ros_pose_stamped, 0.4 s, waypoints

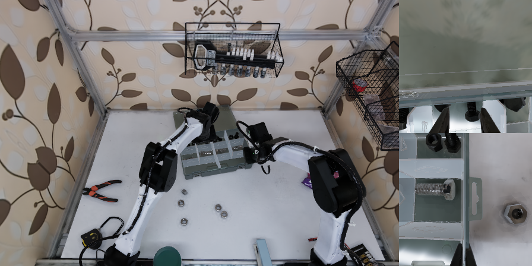R 436 -145 44, 47 10 -87, 20 -98 -1, 2. L 525 52 43, 37 -4 -93, 17 -98 11, 33. Camera -132 54 889, 63 2 -77, 1 -100 -1
right_pose: {position: {x: 0.4358, y: -0.1453, z: 0.0444}, orientation: {x: -0.964, y: -0.094, z: -0.248, w: 0.030}}
right_gripper: {position: 0.0025}
left_pose: {position: {x: 0.5248, y: 0.0523, z: 0.0432}, orientation: {x: 0.977, y: 0.095, z: 0.187, w: 0.038}}
left_gripper: {position: 0.0332}

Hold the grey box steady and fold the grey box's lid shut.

right_pose: {position: {x: 0.4332, y: -0.1439, z: 0.0464}, orientation: {x: -0.963, y: -0.103, z: -0.249, w: 0.026}}
right_gripper: {position: 0.0000}
left_pose: {position: {x: 0.5248, y: 0.0573, z: 0.0782}, orientation: {x: 0.976, y: 0.096, z: 0.191, w: 0.039}}
left_gripper: {position: 0.0328}
